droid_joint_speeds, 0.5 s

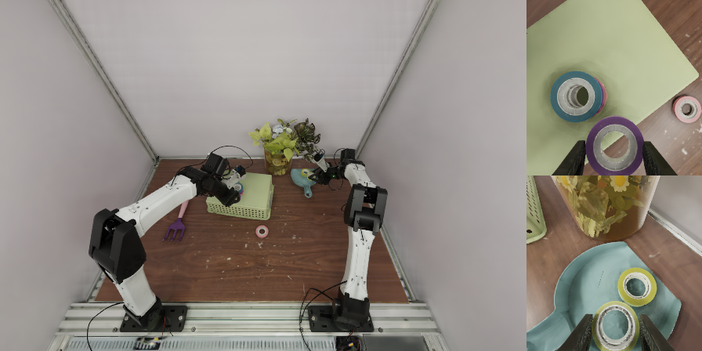R joints -13 145 123 -42 -47 -55, 586 -305 53, 44 66 -61, 81 -58 -4, 41. L joints -28 108 91 -47 8 16, 397 69 142, 33 -33 -88, -71 -70 0, 52. Camera -53 -65 796, 65 1 -76, 0 -100 -1

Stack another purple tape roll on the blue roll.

[0.00, 0.00, 0.00, 0.00, 0.00, 0.00, 1.00, 0.00, 0.01, 0.01, -0.01, 0.00, -0.01, 0.89]
